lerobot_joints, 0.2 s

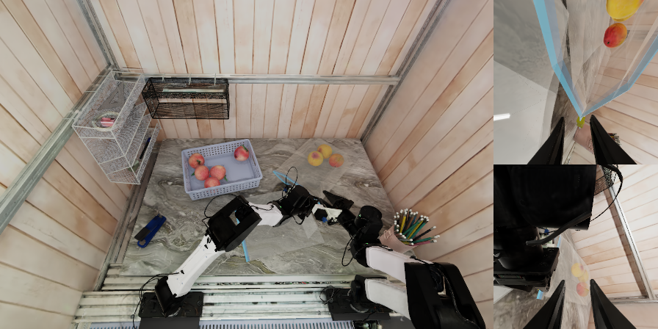R joints -1 68 8 49 -27 -70, 317 -233 154, 88 44 -17, 33 -32 89, 35. L joints -54 143 94 21 7 -94, 361 -236 35, 42 -79 -46, 33 -34 88, 36. Camera -117 72 882, 63 -2 -77, -2 -100 1
{"right_j1.pos": -0.8, "right_j2.pos": 67.5, "right_j3.pos": 8.3, "right_j4.pos": 48.6, "right_j5.pos": -27.0, "right_j6.pos": -70.1, "right_grip.pos": 38, "left_j1.pos": -54.2, "left_j2.pos": 142.8, "left_j3.pos": 94.0, "left_j4.pos": 21.1, "left_j5.pos": 6.7, "left_j6.pos": -94.5, "left_grip.pos": 38}

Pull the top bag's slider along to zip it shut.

{"right_j1.pos": -0.8, "right_j2.pos": 67.5, "right_j3.pos": 8.3, "right_j4.pos": 48.7, "right_j5.pos": -27.0, "right_j6.pos": -70.1, "right_grip.pos": 39, "left_j1.pos": -54.3, "left_j2.pos": 142.6, "left_j3.pos": 93.8, "left_j4.pos": 21.6, "left_j5.pos": 6.6, "left_j6.pos": -94.6, "left_grip.pos": 37}
